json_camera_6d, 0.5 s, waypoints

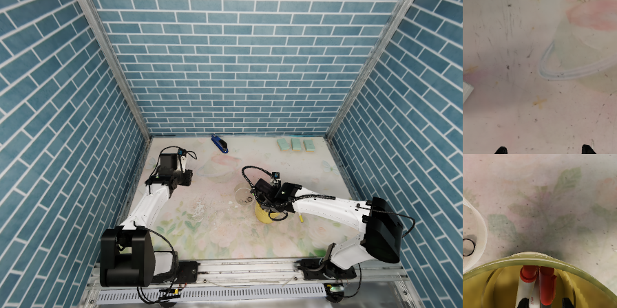R 177 198 826, 11 16 98, 99 7 -12, 22. L -206 90 859, 12 -4 99, 98 14 -11, 49. Camera 876, 1 -64 -77
{"right": {"position": [0.177, 0.198, 0.826], "rotation": [0.085, -0.985, 0.147, 0.990, 0.068, -0.122], "gripper": 0.022}, "left": {"position": [-0.206, 0.090, 0.859], "rotation": [0.131, -0.990, -0.051, 0.985, 0.136, -0.111], "gripper": 0.049}}

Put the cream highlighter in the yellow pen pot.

{"right": {"position": [0.185, 0.171, 0.782], "rotation": [0.110, -0.987, 0.120, 0.989, 0.096, -0.116], "gripper": 0.022}, "left": {"position": [-0.210, 0.083, 0.853], "rotation": [0.143, -0.986, -0.089, 0.983, 0.152, -0.106], "gripper": 0.050}}
